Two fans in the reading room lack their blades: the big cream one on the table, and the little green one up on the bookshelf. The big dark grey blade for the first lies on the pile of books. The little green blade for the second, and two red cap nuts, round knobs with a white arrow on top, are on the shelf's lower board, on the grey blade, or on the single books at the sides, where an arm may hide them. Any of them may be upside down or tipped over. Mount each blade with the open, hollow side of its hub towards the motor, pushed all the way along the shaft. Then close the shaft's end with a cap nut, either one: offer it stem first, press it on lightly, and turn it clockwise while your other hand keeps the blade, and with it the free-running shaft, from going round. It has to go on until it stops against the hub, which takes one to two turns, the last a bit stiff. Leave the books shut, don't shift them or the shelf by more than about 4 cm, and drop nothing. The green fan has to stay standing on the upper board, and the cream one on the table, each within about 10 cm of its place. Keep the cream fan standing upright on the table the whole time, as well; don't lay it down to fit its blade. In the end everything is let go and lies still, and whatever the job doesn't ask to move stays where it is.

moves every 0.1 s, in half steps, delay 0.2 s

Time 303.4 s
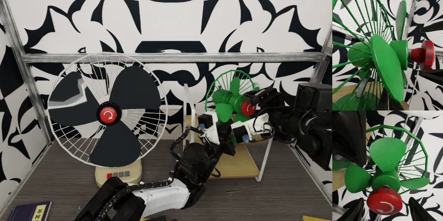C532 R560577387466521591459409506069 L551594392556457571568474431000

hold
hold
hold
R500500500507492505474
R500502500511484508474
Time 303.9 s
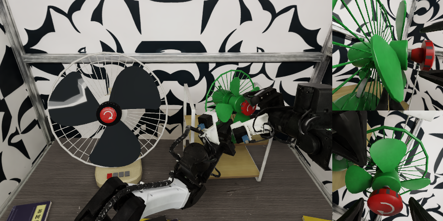C532 R560578387465522591459409506069 L551594392556457571568474431000

R500504500511486508485
R496498499511488508494
R496498499502500502495
R496498499495508497495
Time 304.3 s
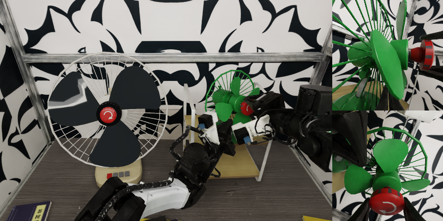C532 R560578387462519590460408503049 L552595392556458571568474431000

R498498498482516527505
R500498498471520559500
R500498498466522589500
R500498498462524604500
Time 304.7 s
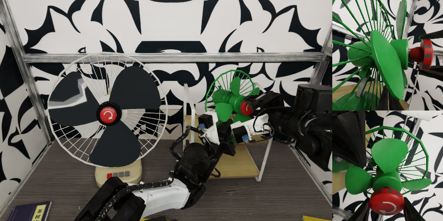C532 R560578387465522591468406510049 L552595392556458571568474431000

R498496498460524612500
R498496498458524616500
R498496498459524618500 L505502495
R498494500459526618500 L511502492
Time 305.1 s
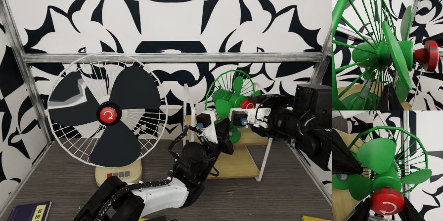C532 R560579387466522591516406529049 L549595394554458573569474433000

R498494500459526618500 L511500490
R498492500459526618500 L509500492
R500492500459526620500 L511500490
R500500500500500500500 L514500488
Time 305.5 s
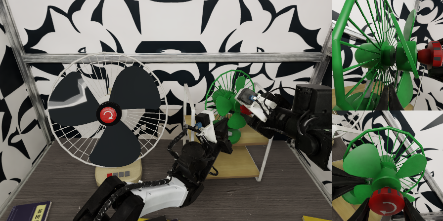C532 R560579387466523591569440541049 L549595395553458573570473434000

R500500500500500500500 L514500488
R500500500504498489500 L512498488
L505492491
L499488494
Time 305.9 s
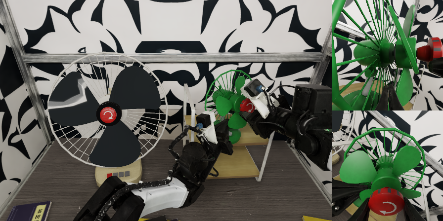C532 R560579387466523591573445541049 L551597394555460573569474433000

L499488494
L499488494
R498496500501498504521 L499488494
R496494501503498504521 L499488494
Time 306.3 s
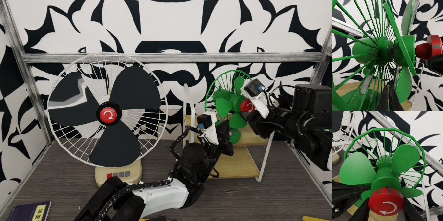C532 R560579387466523591573446541049 L551597394555460573569474433000

R496494501506496497514 L499488494
R496492501509496490500 L499488496
R496492501521488456500 L497488496
R496494501534480423500 L497488496
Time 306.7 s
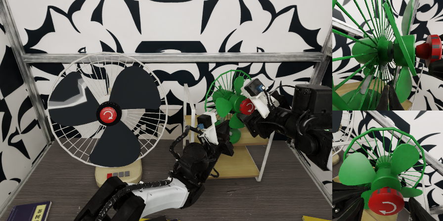C532 R560579387466523591573446541069 L551597394555460573569474433000

R498494500544476397500 L497488496
R498492500550472384500 L499488496
R498492500551470378500 L499488496
R498494500552470376500 L499490496
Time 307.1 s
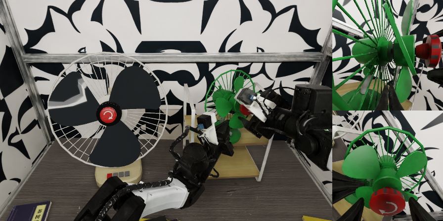C532 R559579387466523591536414535069 L551597394555459573569474433000

R496492501554470373500 L499490496
R496492501554470373500 L499490496
R496492501541476406500 L499490496
R498492500527484441500 L499490496
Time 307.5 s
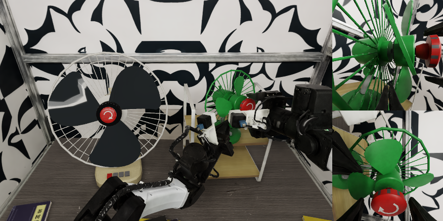C532 R559579387466523591485403519069 L551597394555459573569474433000

R498492500517490469500 L500490498
R498492500511494482500 L498490498
R498492500508496489500 L498490498
R498492500507496493500 L498492498
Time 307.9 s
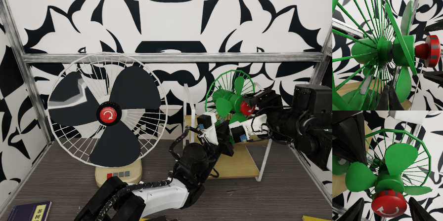C532 R559579387466523591462408509069 L551596393556459572569474432000

R498492500505498495500 L498490498
R498494500 L498492498
R498494500 L498492498
R498496500 L498492498
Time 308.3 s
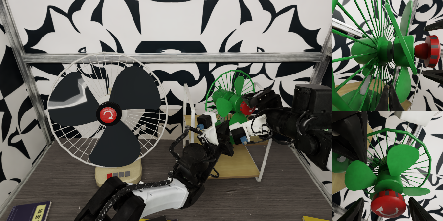C532 R559579387466522591458409507069 L551596393556459572569474432000

L498492498
L498492498
L498492500
L498492500
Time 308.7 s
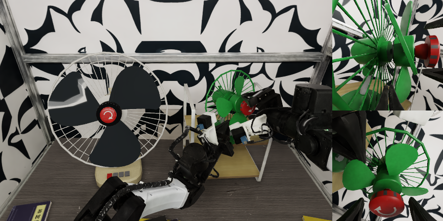C532 R559578387465522591458409506069 L551596393556459572569474432000

L498494500
L498492500
L498492500
R500500500503494504474 L498494500
R500500500505490505474 L498494500
R500502500503492506485 L498494500
R498500500505492503495 L500494500
R498500500502500502495
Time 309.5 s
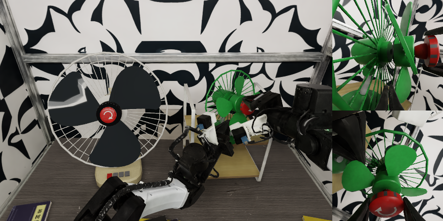C532 R559578387462521590459409505049 L551595393556457571568474431000

R500500500500506498495 L499508508495496505500
R500500502487514531505 L495516517493494505500
R500500502474520561500 L486520529491490508500
R500500500464524587500 L485522531491490508500
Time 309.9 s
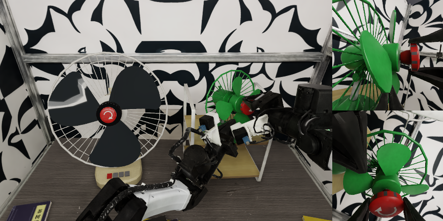C532 R559578387462521590462408505049 L553593389558454567565475428000

R500500500458526600500 L485520529491490506500
R500502500455528607500 L486516525493492505500
R500502500454528611500 L487516522494492503500
R500502500454528613500 L487516520494494503500
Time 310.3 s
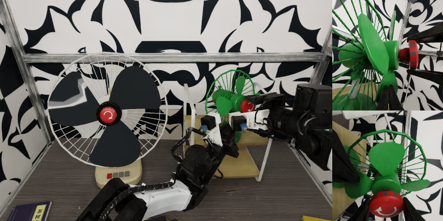C532 R559578387463521591504403524049 L554593389558456568565475428000

R500502500454528613500 L487514520494494503500
R500502500454528615500 L487514518496494503500
R500502500452526615500 L487514518496494503500
R500502500452526615500 L487514518496494501500
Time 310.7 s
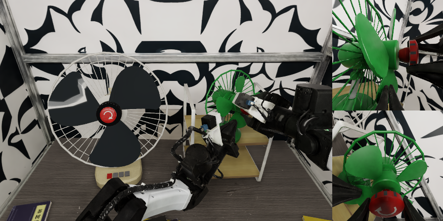C532 R559578387464521591555426539049 L554593389558456568565476428000

R500500500454526615500 L487512516496494501500
R498500500454526615500 L487512516496494501500
R498500500454526615500 L487512516496494501500
R498500500454526615500 L488512516496494501500
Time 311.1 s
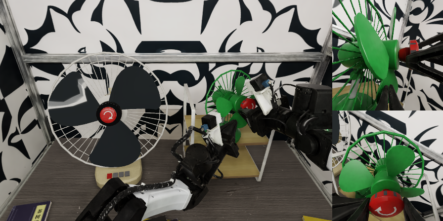C532 R559578387464521591588474540049 L554594389559457568566476429000

R500500500454526615500 L488512516496494501500
R498500500455526617500 L488512516496494501500
R498500500454526615500 L488512516496494501500
R498502500454526615500 L488512516496494501500
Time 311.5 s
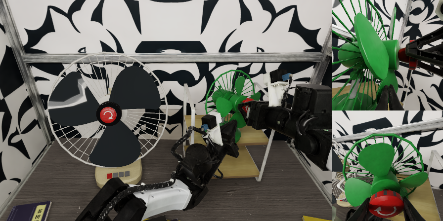C532 R559579387465521591591531528049 L554594389559457568566476429000

R498502500454526615500 L488512516496494501500
R498500500454526615500 L488512516496494501500
R498500500454524615500 L488512516496494501500
R498500500454524615500 L488512516496494501500
